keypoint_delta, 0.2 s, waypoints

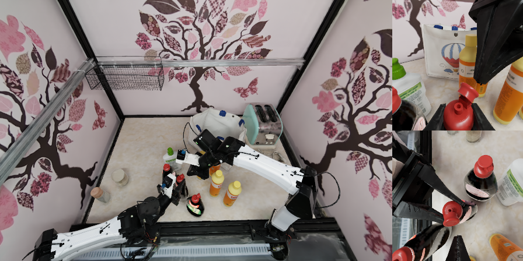R -25 638 296, -62 78 -11, 5 17 98, 0. L -69 673 283, 53 10 84, 84 0 -54, 28. Camera 856, 0 76 64, 100 0 0

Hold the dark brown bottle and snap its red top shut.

R492500497501499500501499500 L500500500494500504506500496
